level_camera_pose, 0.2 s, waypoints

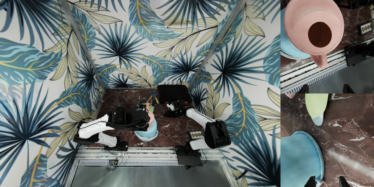R 246 806 387, -65 75 14, 76 63 18, 31. L 27 574 209, 48 85 23, 87 -43 -23, 45. Camera 914, 0 77 64, 100 0 0
R562701347435575514576563518031 L507643302548585523587457477045

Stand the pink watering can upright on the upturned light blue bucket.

done
